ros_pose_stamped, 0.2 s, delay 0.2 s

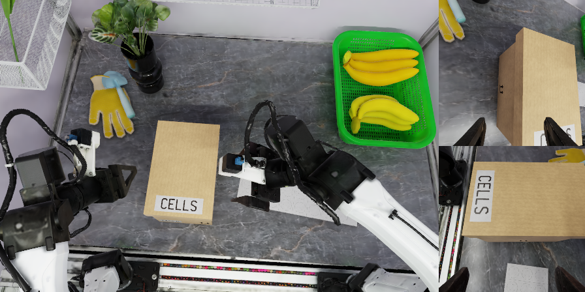R 214 19 221, 1 70 -71, 100 -1 0, 88. L 214 276 225, 56 -36 -74, 0 -90 43, 59. Camera 43 53 901, 34 2 -94, 6 -100 0
right_pose: {position: {x: 0.2136, y: 0.0195, z: 0.2210}, orientation: {x: -0.659, y: -0.649, z: -0.271, w: 0.267}}
right_gripper: {position: 0.0879}
left_pose: {position: {x: 0.2140, y: 0.2761, z: 0.2248}, orientation: {x: 0.931, y: 0.066, z: 0.288, w: 0.213}}
left_gripper: {position: 0.0594}

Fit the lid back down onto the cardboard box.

finished: true
